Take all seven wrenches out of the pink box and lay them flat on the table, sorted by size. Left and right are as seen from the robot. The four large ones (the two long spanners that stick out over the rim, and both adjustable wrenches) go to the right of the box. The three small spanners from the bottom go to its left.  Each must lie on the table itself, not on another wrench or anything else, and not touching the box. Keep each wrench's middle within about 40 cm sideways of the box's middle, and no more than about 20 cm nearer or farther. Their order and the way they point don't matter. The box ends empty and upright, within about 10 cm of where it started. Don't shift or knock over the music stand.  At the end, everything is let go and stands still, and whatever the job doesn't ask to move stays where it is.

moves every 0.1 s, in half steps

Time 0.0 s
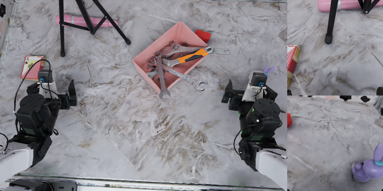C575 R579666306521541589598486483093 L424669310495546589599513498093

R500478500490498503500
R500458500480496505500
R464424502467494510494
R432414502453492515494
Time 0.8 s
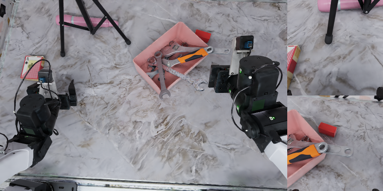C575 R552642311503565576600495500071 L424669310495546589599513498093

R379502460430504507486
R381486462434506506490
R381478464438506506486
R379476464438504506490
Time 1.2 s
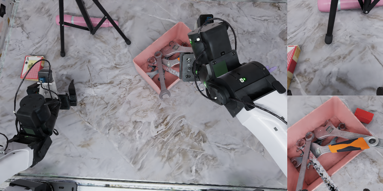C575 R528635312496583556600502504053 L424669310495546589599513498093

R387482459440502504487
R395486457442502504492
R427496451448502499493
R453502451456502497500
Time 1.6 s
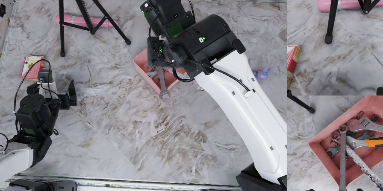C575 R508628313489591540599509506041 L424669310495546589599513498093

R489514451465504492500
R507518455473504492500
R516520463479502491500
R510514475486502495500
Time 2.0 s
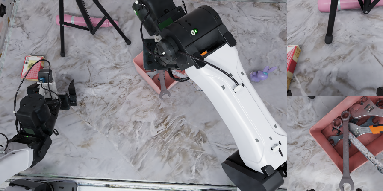C575 R507629309491595531600508504040 L424669310495546589599513498093

R505510484492502497500
R503508488494502496500
R501508492
R502506494
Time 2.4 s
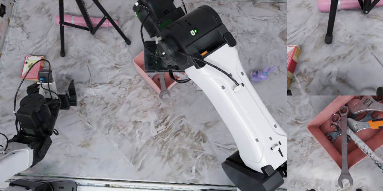C575 R508630308492596528600507503040 L424669310495546589599513498093

R500506498
hold
hold
hold
R503526508492498499500
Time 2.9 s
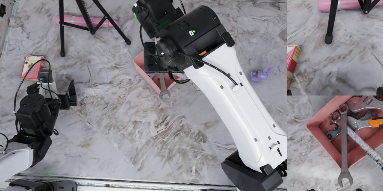C575 R508630307493596527600507503040 L424669310495546589599513498093

R507552516484496497500
R514594525472494496500
R520622529464492494500
R522610523468492494500
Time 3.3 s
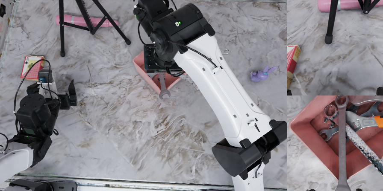C575 R509646311497599513600503503040 L424669310495546589599513498093

R513584511476492496500
R502536502488492501500
R500502498496494504500
R502492498
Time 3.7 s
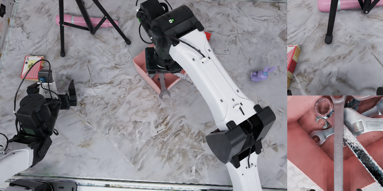C575 R510655312498600505600502504040 L424669310495546589599513498093

R502492500
R502492500
R502492500
R502492500
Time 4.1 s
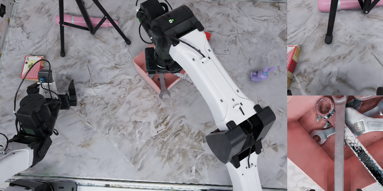C575 R509655312498600505600502506040 L424669310495546589599513498093

R502492500
R504492500
R504492500
R504494500
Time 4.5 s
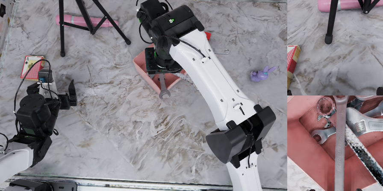C575 R509655312497600504600503506040 L424669310495546589599513498093

R504494500
R502494500
R502492500
R500492500
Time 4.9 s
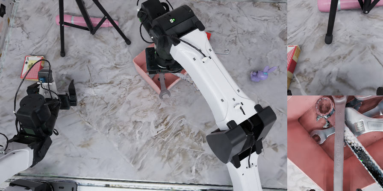C575 R510655312497600504600503506040 L424669310495546589599513498093

R500494500
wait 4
R502526498494500494500
R506550496487502491500
R506574496485502491500
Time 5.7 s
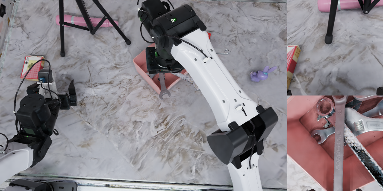C575 R510654312497600505600503506040 L424669310495546589599513498093

R504598496486502493500
R504598498487502493500
R498576506
R493542514
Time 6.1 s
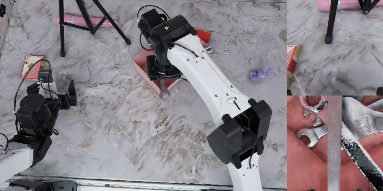C575 R511665310501600498600499506040 L424669310495546589599513498093

R495530510
R496524506
R498522502
R500520500
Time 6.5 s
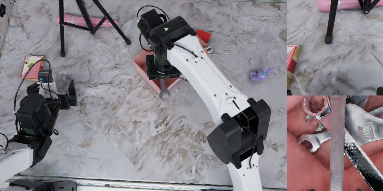C575 R511666311500600500600500506040 L424669310495546589599513498093

R500520500
R500520500496502498460
R500520500496502498460
R500518498496500498484
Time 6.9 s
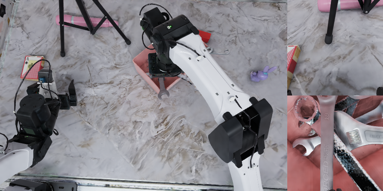C575 R513666313501600502600499504000 L424669310495546589599513498093

R489520491
R491516489
R491514489
R493514488
R493514488
R495514488
R493512488
R493514488
R493514488
R493514488
R493512488
R493514488
R493512488
R495500492
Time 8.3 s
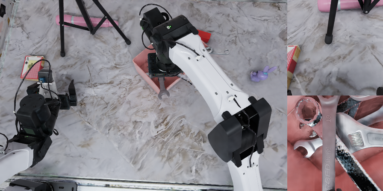C575 R512667313500600501600500504000 L424669310495546589599513498093

R498486494
R495474490496498500537
R493462488498498500537
R497454490500498500523
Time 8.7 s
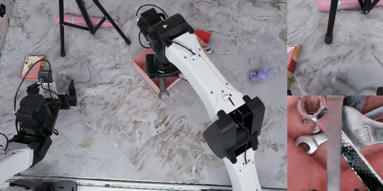C575 R510666312501600497600500505036 L424669310495546589599513498093

R504448500
R512458501
R514470499
R514476501
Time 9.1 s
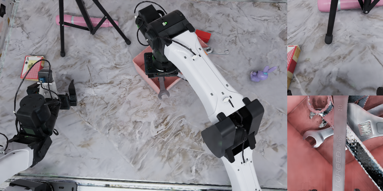C575 R509663311500600497600500506036 L424669310495546589599513498093

R512476505
R513476507506502500500
R511476507506502500500
R511476507506502500500
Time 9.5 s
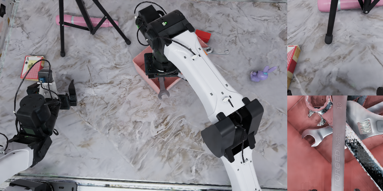C575 R510663311500600496600500506036 L424669310495546589599513498093

R509476507506500500500
R506480506506500500500
R506486504
R506490502
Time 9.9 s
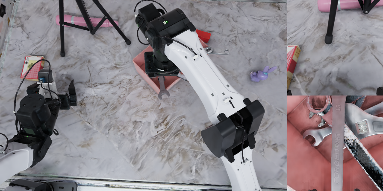C575 R510662311501600498600500506036 L424669310495546589599513498093

R506490502
R504490502
R502492502
R500496500
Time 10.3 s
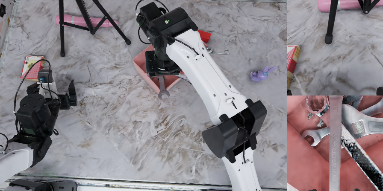C575 R511661312501600499600499505036 L424669310495546589599513498093

hold
hold
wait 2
R498510502492502507500
R498518502485504511500
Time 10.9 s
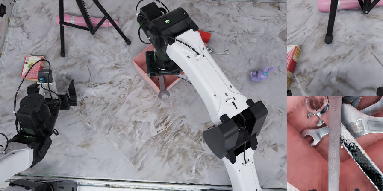C575 R511660312500600499600500505036 L424669310495546589599513498093

R496536500485504511500
R494562496484502507500
R491578489484500503500
R487564493490498503500
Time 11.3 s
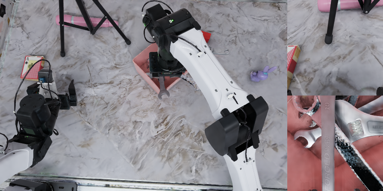C575 R512666311498600492600502502036 L424669310495546589599513498093

R484536503
R484520505
R488514503
R490514499
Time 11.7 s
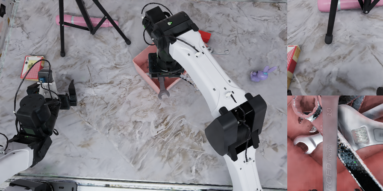C575 R512668312497600494600503502036 L424669310495546589599513498093

R492514497
R492512497
R494512496
R496512496
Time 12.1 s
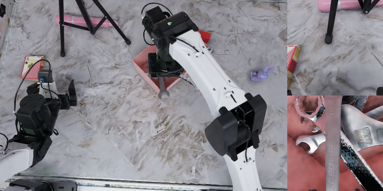C575 R511668312496600493600505502036 L424669310495546589599513498093

R496512498
R498512498
R498512498
R498510498
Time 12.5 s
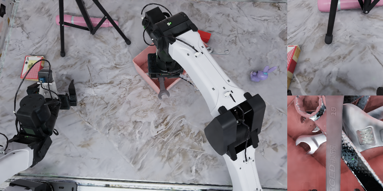C575 R511669312496600492600505503036 L424669310495546589599513498093

R498506500
hold
hold
R500496502
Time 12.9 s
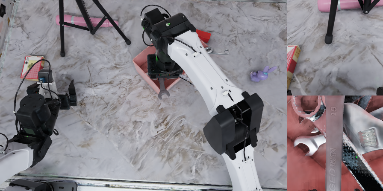C575 R511670311496600491600504503036 L424669310495546589599513498093

R500496502
hold
hold
hold
R502498500500500500463
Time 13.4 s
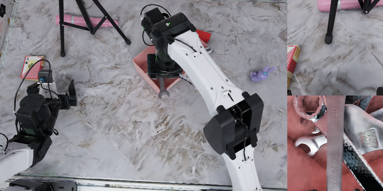C575 R511669312496600492600505503026 L424669310495546589599513498093

R502498500500500500463
R502498498500500500484
R502498500500500500483
R502498500500500500483
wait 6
R500478498
R500460498502500500490
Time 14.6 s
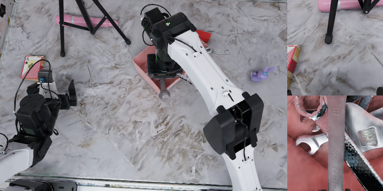C575 R510668311495600492600505503018 L424669310495546589599513498093

R500428502518502501490
R500408502534502502490
R506374500554500502490
R507330508576500505490
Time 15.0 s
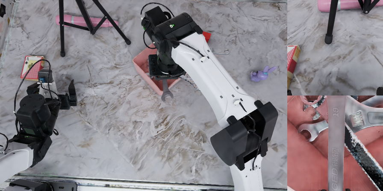C575 R512659308498600501600502505018 L424669310495546589599513498093

R542336505579498509490
R580368499571498509490
R617430488549498507490
R634470489532496504490
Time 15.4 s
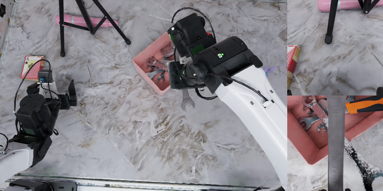C575 R527642300495597525600504508018 L424669310495546589599513498093

R634488489526492504490
R627490480522488505490
R622486472520484507490
R620482470520482507490
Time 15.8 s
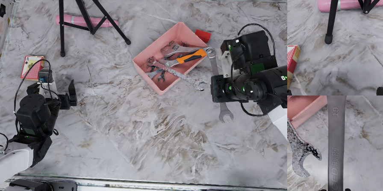C575 R552645293495596527600503507018 L424669310495546589599513498093

R620488468520480507490
R620494464518476505490
R610520467516476505490
R600540471516474503490
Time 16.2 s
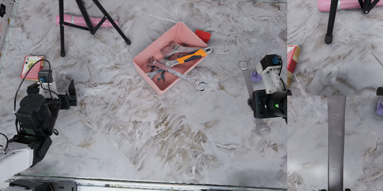C575 R575648283492596528599505510018 L424669310495546589599513498093

R561576486516476503490
R532598502518478501490
R507606522522480501490
R502606536524486500490
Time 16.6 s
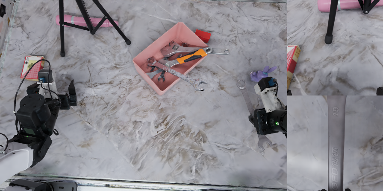C575 R580664276489596524598508516018 L424669310495546589599513498093

R505586548526492498490
R507570550526496498490
R507540550526498498490
R507522546524500498490
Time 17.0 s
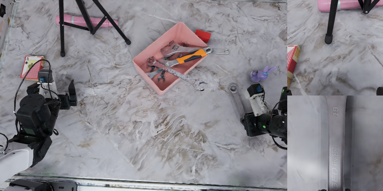C575 R580680278488596526598507520018 L424669310495546589599513498093

R505510540520500501490
R502508532516500501490
R500508526514500501490
R499508520512500503490
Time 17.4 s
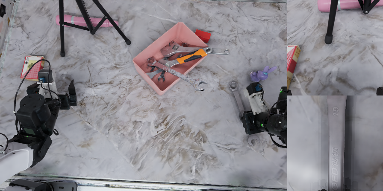C575 R581682280489595530598505520018 L424669310495546589599513498093

R499508518510500503490
R497508518510500503490
R499508516510500503490
R499512512508500501490
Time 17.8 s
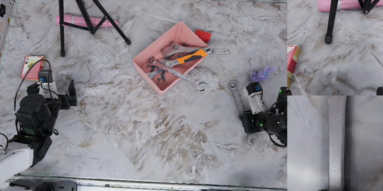C575 R581683281489594532598505520018 L424669310495546589599513498093

R499510510506500502490
R499508508
R498506504
R498506502
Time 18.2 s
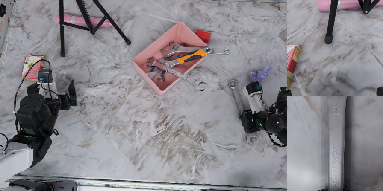C575 R581683282489594533598505521018 L424669310495546589599513498093

R498506502
R498506502
R498506502
R498506502
R498502502
R498496502
R498496502504500502521
R498496502504500502521
R498496502502500502517
hold
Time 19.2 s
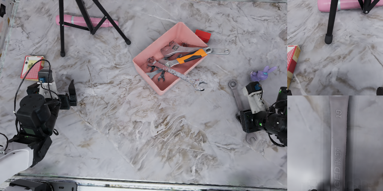C575 R581683282488594533598505521037 L424669310495546589599513498093

R500476500
R500454500
R490412507500494498500
R483374519500488494500
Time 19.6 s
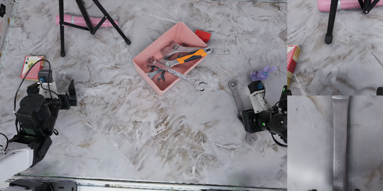C575 R581677282488594533598505522037 L424669310495546589599513498093

R471350522495482492500
R463348510487476491500
R448362501479474489500
R438374498475472488500
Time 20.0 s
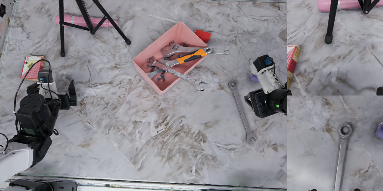C575 R574650291489593534594499534037 L424669310495546589599513498093

R410414508473470486500
R395448519473470484500
R382482530477472483505
R383498544483478483505
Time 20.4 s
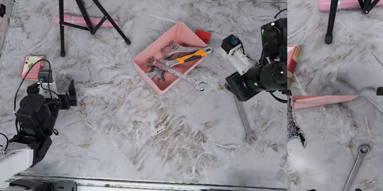C575 R555641298489597523584497554040 L424669310495546589599513498093

R383504552489480485505
R384502562493482484500
R382504566495480484500
R382506566495480484500
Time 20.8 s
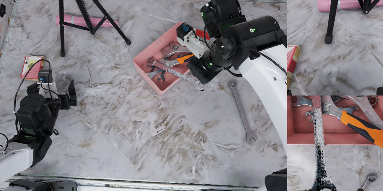C575 R533642310491598519574494567043 L424669310495546589599513498093

R403532550485482483500
R426556533477486479500
R468568506471494480500
R499566484471498480500
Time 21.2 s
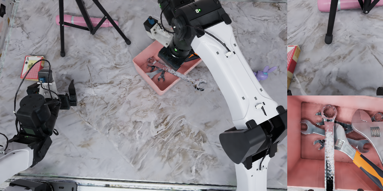C575 R519651319496599511568495573043 L424669310495546589599513498093

R514536473479500485500
R513508481489502491500
R507496489496502494500
R506496494
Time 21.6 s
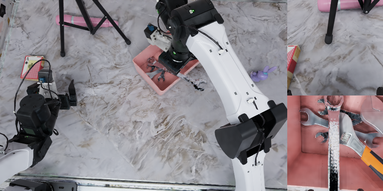C575 R520654316499600504568497574043 L424669310495546589599513498093

R504498496
R504500498
R504502498
R502504498
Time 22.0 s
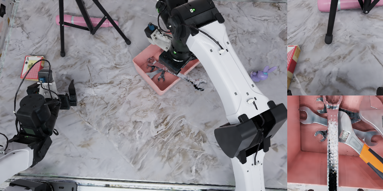C575 R520654316500600504568497573043 L424669310495546589599513498093

R502504496
hold
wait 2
R498526496494500496500
R500552494486502493500
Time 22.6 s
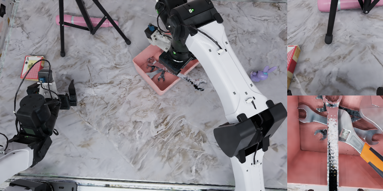C575 R520655316502600503568497573043 L424669310495546589599513498093

R502576494481502491500
R503588492481502491500
R504566494490502497500
R502544498
